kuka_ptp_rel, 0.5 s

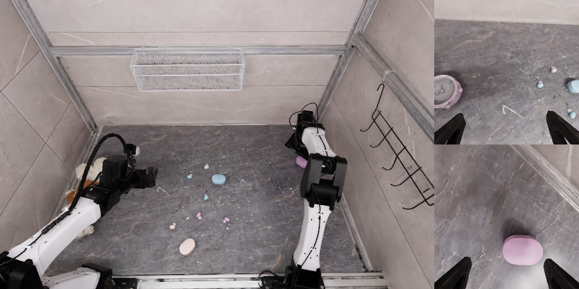R joints -10 131 111 -49 13 33, 513 -438 72, 29 -28 -92, -73 -69 -2, 81. L joints -15 69 44 -14 -2 -11, 353 210 172, 76 -19 -62, -13 -98 14, 94. Camera -122 -53 891, 64 -1 -77, -1 -100 0

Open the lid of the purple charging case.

R: PTP_REL {A1 0.09, A2 0.02, A3 0.04, A4 0.07, A5 0.10, A6 -0.07}
R: GRIP(80.7)
